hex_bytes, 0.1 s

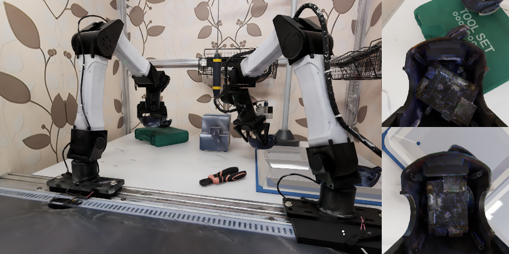R 232 199 812, 37 91 17, 51 -5 -86, 76. L -172 161 1011, -16 76 63, 98 3 21, 76. Camera 287, 0 18 98, 100 0 0

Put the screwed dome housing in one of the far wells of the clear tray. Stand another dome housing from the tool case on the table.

87285082F7F47FE8255D67BC81D7AE7C080F8395C5
